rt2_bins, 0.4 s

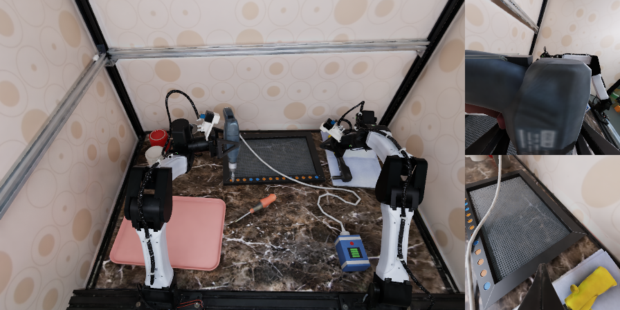R 576 -260 89, 42 64 -64, 85 -52 3, 0. L 475 112 236, 22 -98 -3, -91 -21 35, 77. Camera -143 84 877, 65 3 -76, 2 -100 -3

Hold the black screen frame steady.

0 129 131 127 131 124 140 255 128 128 134 127 108 128 157
